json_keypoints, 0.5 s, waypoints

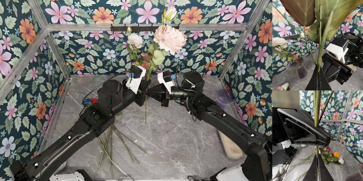R 302 18 359, 8 100 -4, 100 -8 -1, 3. L 304 17 420, 70 -72 -6, -72 -70 -2, 2. Camera -119 61 886, 63 0 -77, 0 -100 0
{"right": {"points": [292.3, -101.3, 364.0, 290.0, 19.1, 359.3, 313.1, 17.3, 359.2]}, "left": {"points": [220.4, 103.1, 426.6, 295.9, 9.4, 419.7, 312.0, 25.0, 420.1]}}

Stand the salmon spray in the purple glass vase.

{"right": {"points": [291.3, -101.3, 364.0, 291.6, 19.1, 359.3, 311.5, 17.4, 359.2]}, "left": {"points": [220.6, 103.5, 426.2, 285.8, -0.1, 419.6, 321.8, 34.6, 420.6]}}
